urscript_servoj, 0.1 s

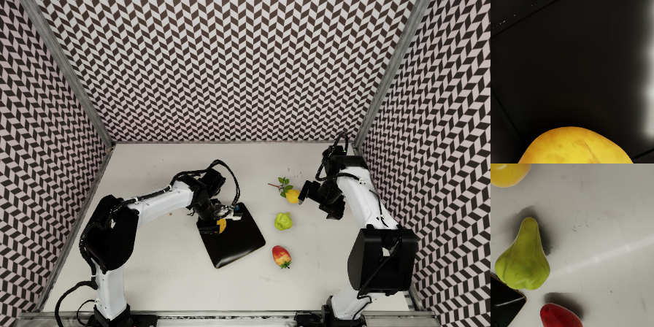R joints -2 94 81 -73 -10 26, 311 -280 143, 7 16 -98, -46 -87 -18, 91. L joints -36 113 82 -50 10 52, 305 46 44, 0 -25 -97, -100 -1 1, 59. Camera -112 -58 886, 64 0 -77, 0 -100 0
servoj([-0.0273, 1.6326, 1.4198, -1.2689, -0.1818, 0.4579]) # right
rq_move(1) # right
servoj([-0.6218, 1.9654, 1.4255, -0.8714, 0.1802, 0.9106]) # left
rq_move(91) # left

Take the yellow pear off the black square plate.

servoj([-0.6245, 1.9216, 1.5752, -1.0659, 0.1795, 0.9071]) # left
rq_move(203) # left
